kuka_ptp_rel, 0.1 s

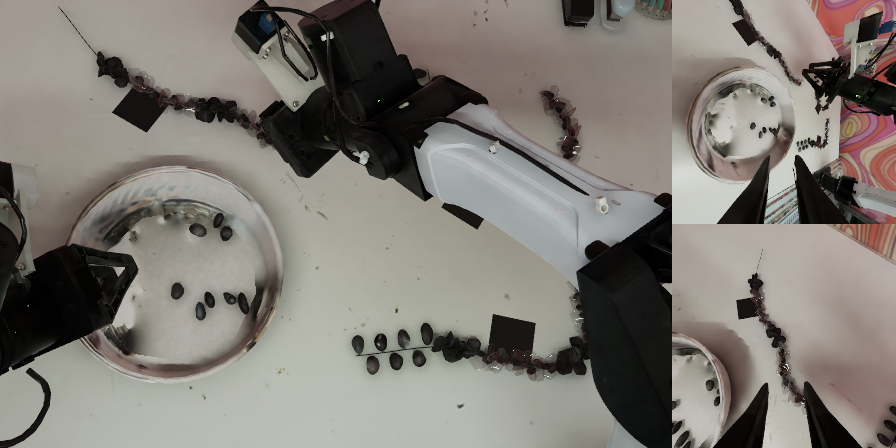R joints 33 111 75 -16 -8 -8, 403 -18 77, 43 44 -78, 70 -72 -2, 35. L joints -35 50 36 -27 8 -56, 220 125 154, 54 -53 -66, 10 -73 67, 23. Camera 1 2 853, 34 -8 -94, -4 -100 7

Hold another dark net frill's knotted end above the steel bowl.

R: PTP_REL {A1 -1.12, A2 -2.15, A3 -2.74, A4 0.39, A5 0.02, A6 0.01}
R: GRIP(36.4)
L: GRIP(24.1)
